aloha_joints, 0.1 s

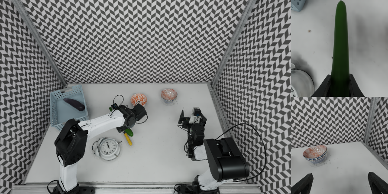R joints 4 89 15 69 12 3, 380 -313 142, 98 -14 -11, -14 -99 -2, 95. L joints -45 114 88 -59 -34 -82, 347 87 94, 45 34 -83, 61 -80 0, 26. Camera -110 -52 895, 63 0 -78, -1 -100 -1
[-0.792, 1.988, 1.534, -1.025, -0.602, -1.424, 0.27, 0.076, 1.560, 0.256, 1.211, 0.207, 0.054, 1.00]

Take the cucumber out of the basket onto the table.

[-0.959, 2.209, 1.826, -1.281, -0.615, -1.691, 0.00, 0.076, 1.560, 0.256, 1.211, 0.207, 0.054, 1.00]
